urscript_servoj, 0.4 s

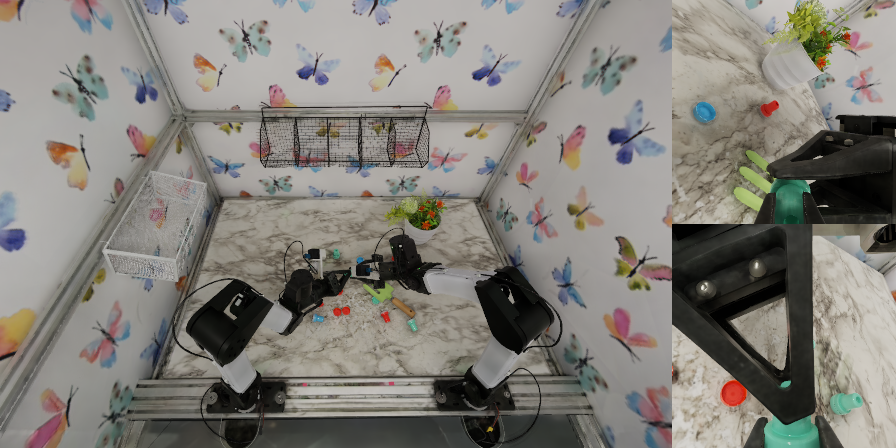R joints 31 101 51 11 -40 -57, 318 5 107, 20 86 -47, 89 3 45, 25. L joints -34 97 25 61 18 -50, 308 35 119, 60 -77 -20, -37 -49 79, 16. Camera -128 75 887, 64 -1 -77, -1 -100 1
servoj([0.5329, 1.7621, 0.8984, 0.1965, -0.6957, -1.0007]) # right
rq_move(187) # right
servoj([-0.5958, 1.6986, 0.4302, 1.0567, 0.3103, -0.8754]) # left
rq_move(210) # left

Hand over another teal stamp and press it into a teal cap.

servoj([0.5325, 1.7621, 0.8985, 0.1955, -0.6941, -1.0028]) # right
rq_move(140) # right
servoj([-0.5958, 1.7048, 0.4303, 1.0650, 0.3118, -0.8755]) # left
rq_move(254) # left
